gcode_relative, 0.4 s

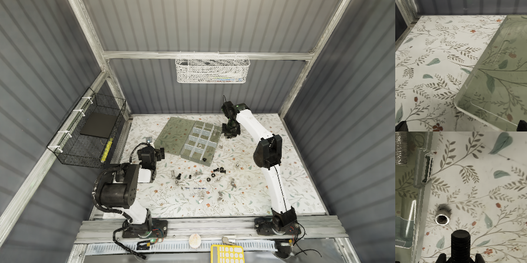R 463 -129 101, 9 3 -100, -12 -99 -4, 24. L 399 327 81, 89 19 -42, 16 -98 -9, 94. Camera -129 71 877, 63 -1 -77, -2 -100 0

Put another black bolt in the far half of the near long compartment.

T1 G91 G1 X-12.9 Y42.2 Z8.2 A1.3 B-1.2 C-3.1 S0.0
